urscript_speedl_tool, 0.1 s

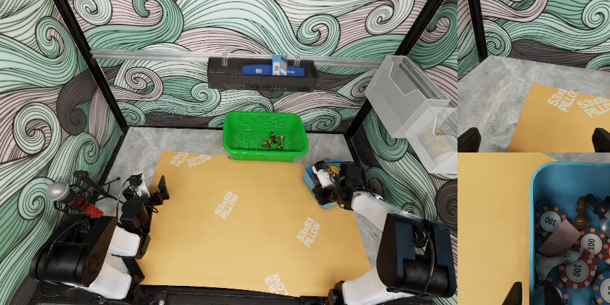R 354 759 430, -15 81 57, 94 -5 33, 20. L -283 694 427, -10 12 99, 99 -8 11, 94. Camera 814, 1 78 63, 100 -1 0

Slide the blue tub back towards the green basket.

speedl(in_tool([0.000, 0.000, 0.000, 0.00, 0.00, 0.00]), a=5) # right
rq_move(201) # right
speedl(in_tool([0.000, 0.000, 0.000, 0.00, 0.00, 0.00]), a=5) # left
rq_move(0) # left
